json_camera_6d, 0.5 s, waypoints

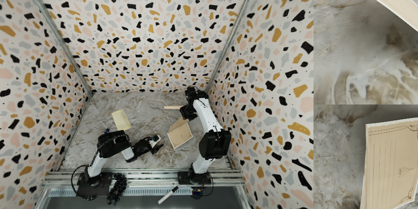R 190 95 818, -9 56 83, 51 74 -44, 1. L 26 278 895, 81 -18 56, 52 66 -54, 53. Camera 883, 1 -64 -77
{"right": {"position": [0.190, 0.095, 0.818], "rotation": [0.858, -0.378, 0.349, 0.507, 0.739, -0.444], "gripper": 0.001}, "left": {"position": [0.026, 0.278, 0.895], "rotation": [0.275, -0.726, -0.630, 0.516, 0.664, -0.540], "gripper": 0.053}}

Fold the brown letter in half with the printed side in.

{"right": {"position": [0.191, 0.095, 0.818], "rotation": [0.858, -0.378, 0.349, 0.507, 0.739, -0.444], "gripper": 0.000}, "left": {"position": [0.036, 0.266, 0.887], "rotation": [0.231, -0.707, -0.668, 0.505, 0.674, -0.539], "gripper": 0.053}}
